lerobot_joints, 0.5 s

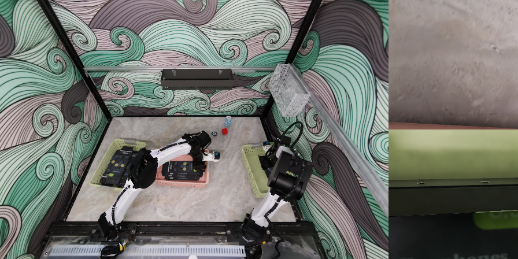R joints -30 106 64 -32 0 -38, 335 -493 25, 26 -13 -96, 13 -98 17, 80. L joints -47 141 121 -58 13 40, 325 -108 30, -2 -30 -95, -100 -1 2, 58. Camera -133 -66 883, 65 1 -76, 0 -100 -1
{"right_j1.pos": -29.5, "right_j2.pos": 105.9, "right_j3.pos": 64.0, "right_j4.pos": -31.6, "right_j5.pos": -0.3, "right_j6.pos": -38.0, "right_grip.pos": 85, "left_j1.pos": -47.0, "left_j2.pos": 140.7, "left_j3.pos": 120.8, "left_j4.pos": -58.1, "left_j5.pos": 12.7, "left_j6.pos": 40.0, "left_grip.pos": 62}

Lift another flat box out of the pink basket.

{"right_j1.pos": -29.5, "right_j2.pos": 105.9, "right_j3.pos": 64.0, "right_j4.pos": -31.6, "right_j5.pos": -0.3, "right_j6.pos": -38.0, "right_grip.pos": 85, "left_j1.pos": -47.3, "left_j2.pos": 141.1, "left_j3.pos": 121.3, "left_j4.pos": -58.3, "left_j5.pos": 12.6, "left_j6.pos": 40.6, "left_grip.pos": 57}
